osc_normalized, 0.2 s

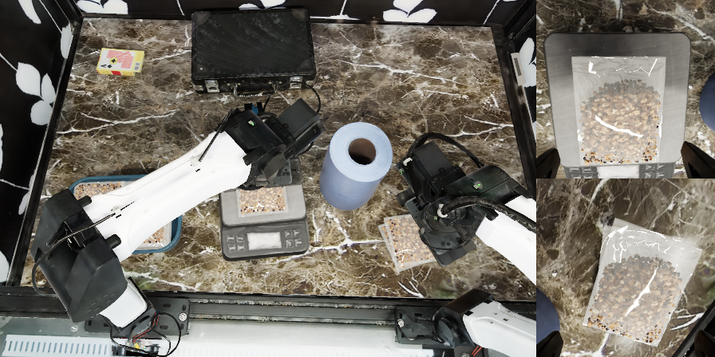R 177 -248 114, 11 -20 -97, -87 -49 0, 93. L 262 73 135, 25 4 -97, 15 -99 0, 94. Camera -1 53 821, 35 0 -94, 3 -100 1

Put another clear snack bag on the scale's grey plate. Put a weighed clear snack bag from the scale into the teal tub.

[0.001, 0.001, 0.002, -0.007, -0.002, 0.002, -1.00, -0.002, 0.001, -0.004, -0.003, -0.002, -0.002, -1.00]
